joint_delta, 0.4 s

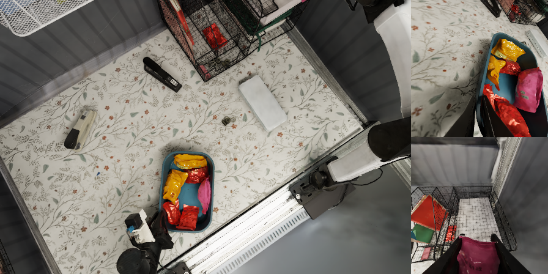R joints -24 105 106 -27 -15 -10, 519 -477 338, 90 -10 -43, -10 -99 4, 41. L joints -24 35 12 -19 10 -13, 197 183 68, 58 -47 -66, -35 -88 32, 9. Camera 231 -6 774, 13 -9 -99, -55 -84 0

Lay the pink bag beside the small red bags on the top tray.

R530756808500581570496 L500500500500500500496
